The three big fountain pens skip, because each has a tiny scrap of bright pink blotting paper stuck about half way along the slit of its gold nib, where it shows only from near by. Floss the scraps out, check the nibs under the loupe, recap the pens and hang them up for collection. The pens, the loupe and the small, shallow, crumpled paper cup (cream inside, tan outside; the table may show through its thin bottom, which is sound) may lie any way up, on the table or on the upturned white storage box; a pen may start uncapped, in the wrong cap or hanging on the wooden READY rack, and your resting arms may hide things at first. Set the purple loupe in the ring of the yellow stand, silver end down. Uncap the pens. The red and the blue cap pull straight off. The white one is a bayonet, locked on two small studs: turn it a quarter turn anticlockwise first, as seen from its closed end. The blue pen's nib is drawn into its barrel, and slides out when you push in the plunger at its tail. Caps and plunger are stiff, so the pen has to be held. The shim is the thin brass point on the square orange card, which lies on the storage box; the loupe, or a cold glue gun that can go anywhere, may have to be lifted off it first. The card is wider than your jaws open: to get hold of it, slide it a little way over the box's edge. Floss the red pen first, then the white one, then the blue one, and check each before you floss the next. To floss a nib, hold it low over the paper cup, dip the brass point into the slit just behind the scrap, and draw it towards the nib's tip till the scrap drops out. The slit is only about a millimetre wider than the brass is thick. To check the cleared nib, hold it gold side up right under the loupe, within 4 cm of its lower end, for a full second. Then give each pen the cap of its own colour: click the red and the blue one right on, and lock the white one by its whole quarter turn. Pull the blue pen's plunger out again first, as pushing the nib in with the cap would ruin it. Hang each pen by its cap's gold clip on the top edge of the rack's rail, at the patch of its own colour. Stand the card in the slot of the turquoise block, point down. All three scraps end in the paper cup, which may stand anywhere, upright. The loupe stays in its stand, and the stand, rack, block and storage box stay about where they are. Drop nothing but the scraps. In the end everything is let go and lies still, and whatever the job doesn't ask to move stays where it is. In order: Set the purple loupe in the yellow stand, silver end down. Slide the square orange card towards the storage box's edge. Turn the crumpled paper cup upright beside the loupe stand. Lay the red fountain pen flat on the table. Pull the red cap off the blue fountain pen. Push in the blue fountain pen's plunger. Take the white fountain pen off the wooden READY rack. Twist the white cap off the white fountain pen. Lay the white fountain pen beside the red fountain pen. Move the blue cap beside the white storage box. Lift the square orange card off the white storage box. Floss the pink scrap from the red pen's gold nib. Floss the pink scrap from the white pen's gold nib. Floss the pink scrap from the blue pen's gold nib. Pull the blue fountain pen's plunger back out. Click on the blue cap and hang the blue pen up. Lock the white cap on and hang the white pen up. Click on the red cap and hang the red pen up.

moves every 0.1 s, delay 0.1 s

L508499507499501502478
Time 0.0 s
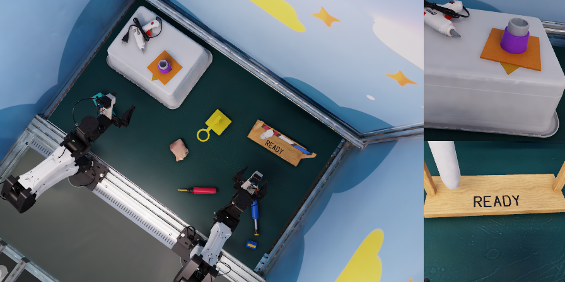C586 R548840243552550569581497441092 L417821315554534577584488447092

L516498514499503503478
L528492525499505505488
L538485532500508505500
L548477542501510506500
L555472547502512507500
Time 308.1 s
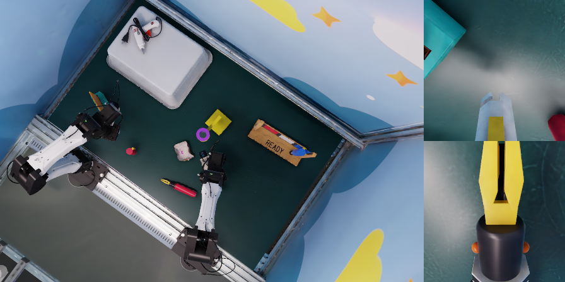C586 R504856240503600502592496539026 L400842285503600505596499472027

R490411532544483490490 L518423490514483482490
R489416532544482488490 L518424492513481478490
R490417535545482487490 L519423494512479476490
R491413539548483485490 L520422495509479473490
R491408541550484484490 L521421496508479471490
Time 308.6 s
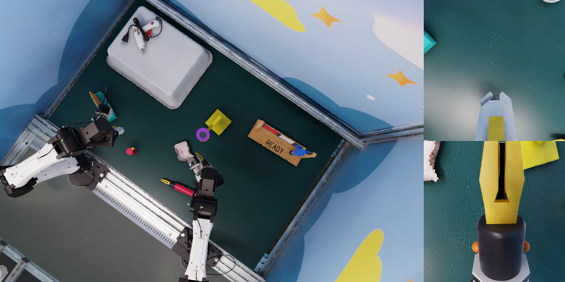C586 R502826249510585552580463546026 L410812281527593525596476485027

R491402541552486482490 L522420498505480468490
R491396542554487482490 L521420498504481467490
R490384542559489479490 L524412498500481462490
R489372542564490477490 L530405497498483457490
R488367537565492477490 L532405499495484456490
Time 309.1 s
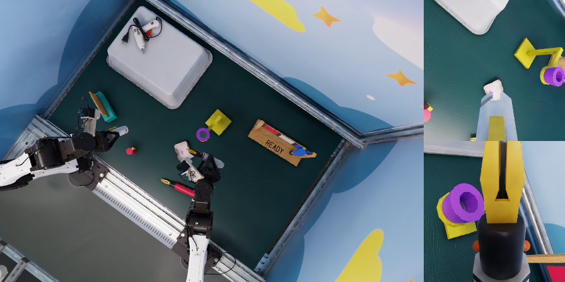C586 R499801262511545589562427530026 L421782277555575537581441499027

R489365531565494478490 L531407499493487456490
R490369525563497480490 L530409499490489456490
R488372519563499481490 L529408498488492456490
R487367513564500482490 L529405496486494455490
R486356505567502482490 L528403495484497454490
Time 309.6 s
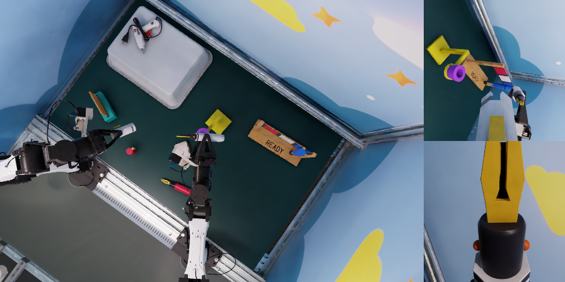C586 R496769283508482598538410480026 L435749276581544539540410519027

R487352496569504484490 L527406493483500455490
R486357488568505485490 L524408492482502456490
R484374482563505488490 L517423492486503463490
R482392478556505490490 L510438492489503471490
R475422472542502494490 L501456494494503480490
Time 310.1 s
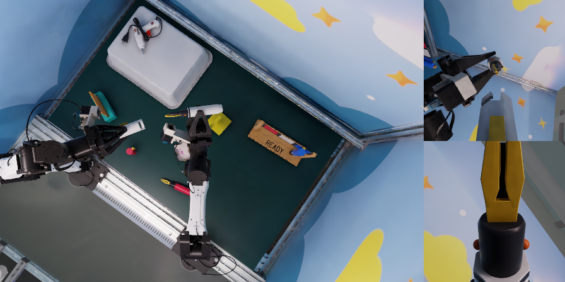C586 R492731294503427569522434429026 L445727275592518536504407536027

R470447471529498497490 L497466495497502485490
R472468472518496498490 L495473496500502488490
R477476476512496499490 L494476497501502490490
R487483481509497500490 L494477497501502491490
R494485485507498501490 L494479497501501491490
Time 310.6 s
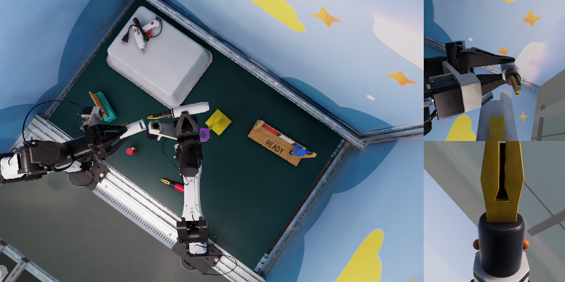C586 R483718290499412548522453414026 L446722274593512534497409541027

R497486486507499501490 L494480498502501492490
R498486487506499501490 L494484499502500494490
R498486487506499501490 L494490499501500496490
R498486487506499501490 L495494499
R498487488506499501490 L496497500
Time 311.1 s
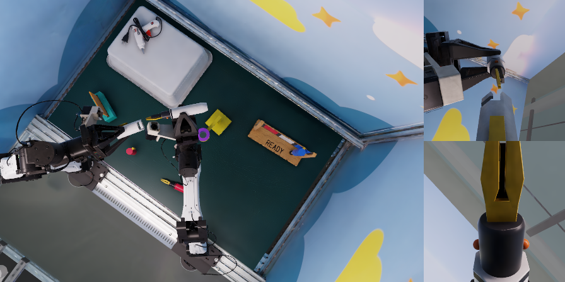C586 R482717289498411546522455414026 L446717273594505533491409540027

R499492491504500500490
R500496496 L501503501
L502504501
L502504501
L502503500
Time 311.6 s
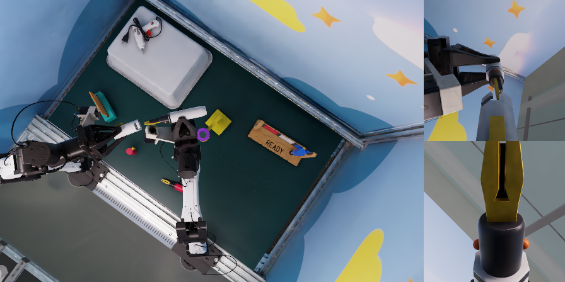C586 R482714286498409542523459412026 L445716273594503533489409540027

L502503500
L502503500
L502503501
L502503501
R498501501 L501501501500501502490
R496501500499499500490 L501499501500503503490
R493500500499498500490 L501498501500503502490
R490500499499497500490 L500500500500503502490
R487500499500496500490 L501503498500502503490
R486500498500496500490 L501503499
